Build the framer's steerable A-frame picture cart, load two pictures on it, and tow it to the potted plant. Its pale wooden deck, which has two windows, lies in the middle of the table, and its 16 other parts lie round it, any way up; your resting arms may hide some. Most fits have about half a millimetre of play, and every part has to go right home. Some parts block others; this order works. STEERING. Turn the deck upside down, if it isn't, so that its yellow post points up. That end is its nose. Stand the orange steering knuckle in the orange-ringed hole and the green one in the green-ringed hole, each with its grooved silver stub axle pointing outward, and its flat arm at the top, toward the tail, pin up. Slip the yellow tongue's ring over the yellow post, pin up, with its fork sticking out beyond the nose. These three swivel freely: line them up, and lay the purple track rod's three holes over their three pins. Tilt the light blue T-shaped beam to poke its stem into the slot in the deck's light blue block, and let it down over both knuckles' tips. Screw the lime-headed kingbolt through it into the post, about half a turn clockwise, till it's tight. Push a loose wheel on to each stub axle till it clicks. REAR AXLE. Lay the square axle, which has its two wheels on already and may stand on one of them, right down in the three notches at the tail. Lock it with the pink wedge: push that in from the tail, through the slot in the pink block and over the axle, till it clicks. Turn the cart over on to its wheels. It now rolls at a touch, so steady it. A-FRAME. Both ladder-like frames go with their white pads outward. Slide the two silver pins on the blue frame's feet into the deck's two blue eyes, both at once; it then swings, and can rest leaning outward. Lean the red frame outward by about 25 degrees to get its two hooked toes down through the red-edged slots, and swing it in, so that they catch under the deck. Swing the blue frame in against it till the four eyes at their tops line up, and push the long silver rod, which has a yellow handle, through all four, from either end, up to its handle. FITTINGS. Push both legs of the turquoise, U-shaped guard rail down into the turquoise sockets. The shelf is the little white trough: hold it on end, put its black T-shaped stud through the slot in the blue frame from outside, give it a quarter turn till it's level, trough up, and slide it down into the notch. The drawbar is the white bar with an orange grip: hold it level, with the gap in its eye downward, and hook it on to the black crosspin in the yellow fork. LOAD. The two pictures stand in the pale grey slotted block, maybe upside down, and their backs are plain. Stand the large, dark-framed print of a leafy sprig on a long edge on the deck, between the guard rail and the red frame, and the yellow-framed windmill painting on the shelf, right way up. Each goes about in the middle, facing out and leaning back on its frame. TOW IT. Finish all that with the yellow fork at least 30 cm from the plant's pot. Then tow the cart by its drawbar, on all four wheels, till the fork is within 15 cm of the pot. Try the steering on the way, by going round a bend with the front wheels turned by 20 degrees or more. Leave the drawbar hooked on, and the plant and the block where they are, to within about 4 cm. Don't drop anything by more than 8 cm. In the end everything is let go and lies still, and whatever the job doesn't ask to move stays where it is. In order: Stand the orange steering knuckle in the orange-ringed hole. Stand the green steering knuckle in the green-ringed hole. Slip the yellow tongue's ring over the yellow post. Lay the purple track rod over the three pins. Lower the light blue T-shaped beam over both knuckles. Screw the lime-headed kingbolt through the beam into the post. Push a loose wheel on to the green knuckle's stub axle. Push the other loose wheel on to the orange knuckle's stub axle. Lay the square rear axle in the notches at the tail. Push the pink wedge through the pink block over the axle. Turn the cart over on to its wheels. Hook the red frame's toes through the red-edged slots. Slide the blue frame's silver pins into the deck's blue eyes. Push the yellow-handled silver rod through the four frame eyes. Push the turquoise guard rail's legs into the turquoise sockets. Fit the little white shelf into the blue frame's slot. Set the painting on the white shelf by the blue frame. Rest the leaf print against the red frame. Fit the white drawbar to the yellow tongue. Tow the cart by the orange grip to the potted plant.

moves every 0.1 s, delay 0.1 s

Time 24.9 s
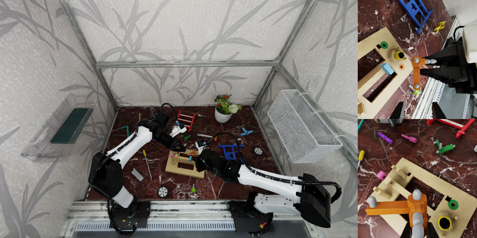C550 R518689339456567560589521541015 L501674341575564483544433440030

L506507498499498500500
L512513497498497500500
L512514497499497500500
L514514499
L513512503501497500500
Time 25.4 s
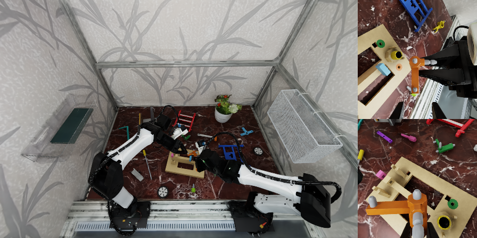C550 R518689338457568559589521541015 L504677339575564482545432442030

L512512504501497500500
L511512504501497501500
L508511504501497501500
L507511504501498502500
L507513504501498502500
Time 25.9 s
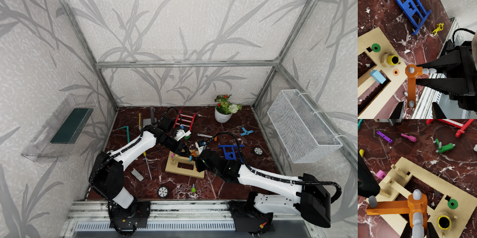C550 R518689338457568559589521541015 L508679338576563483544431443030

L507513504501498502500
L507515503501498502495
L506515503500498503495
L504513504
L504511503
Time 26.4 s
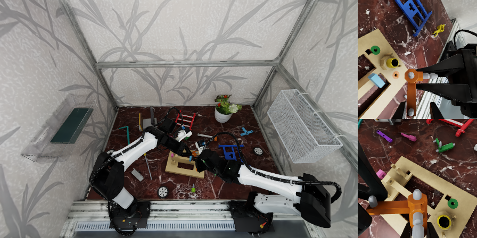C550 R518689338457568559589520541015 L509680338576563485545432442025

L503511503
L503511503
L503510503
L502510503
L500509502
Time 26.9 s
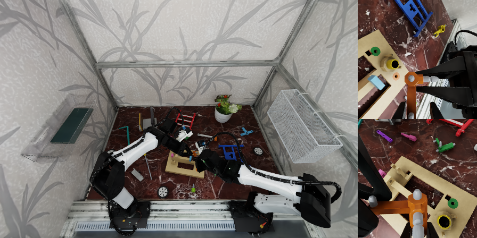C550 R518689338457568559589521542015 L510681339576563485545432442025

L499506502
L499503501
hold
hold
hold
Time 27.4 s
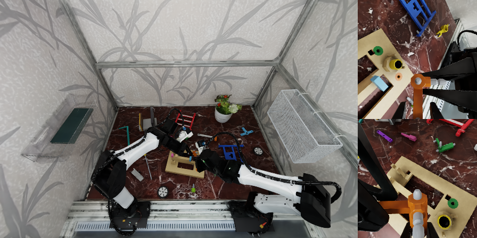C550 R518689338457568559589521542015 L510683339575564485546432443025

hold
L500500500500500500492
L500500500500500500492
L500500500500500500486
L500500500500500500488
L500500500500500500491
L500500500500500500492
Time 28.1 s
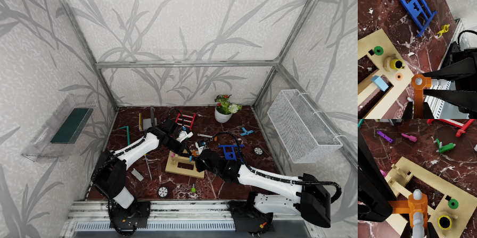C550 R518689338456568559589521542015 L510683339575564485547433443010

L500500500500500500495
L500500500500500500495
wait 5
R500500499
R500500499500500500514
R500501499500500500514
R500501500500500500511
hold
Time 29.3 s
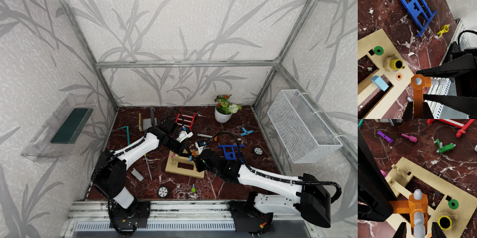C550 R518689338456568559588521542027 L510683339575565485547433443009

hold
R501502499
hold
R501502499
R505496494
R509491489
R513486485
R516485484
R531490490494505498500 L502479496509509499491
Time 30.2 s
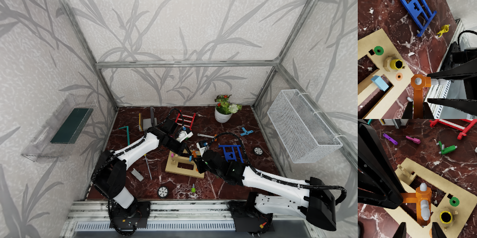C550 R519685335453566559587523543027 L510683339575565485547433443010

R545493495489508499500 L504458493518517498491
R559499500483511501500 L507454491528525497491
R566504502479512502500 L508462490534529496491
R562510499477509503500 L504492485535531498491
R556512495476506504500 L503510485536532498491
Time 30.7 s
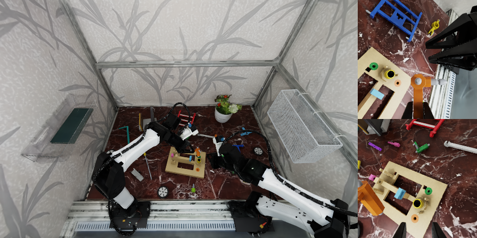C550 R541679338461571558592533522027 L514673337573566484526451417010

R549512492477503505500 L504530488537532497491
R545509491477502506500 L505547490538531496491
R542507491478500507500 L506552495534527495491
R541507492479500508500 L509547501531522493491
R523508489484496506500 L511535508525515493491
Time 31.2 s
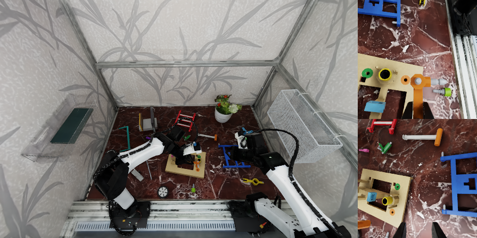C550 R566680342465581548591541496027 L514693331567572481492482402010

R504507485489493505500 L511529510518510494491
R490503484494491504500 L509522510513506495491
R491499489497493504500 L508518509509504495491
R494499492498495503500 L506510506506502496491
R495499493498496502500 L505503505504502497491
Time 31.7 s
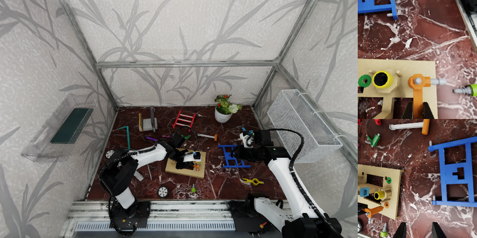C550 R568682340462584539590544495027 L515705332568572485483495402010

R496499494498497502500 L504498504504501498491
R498499496 L503497503503501498491
L503497502
L502498501
L501498500
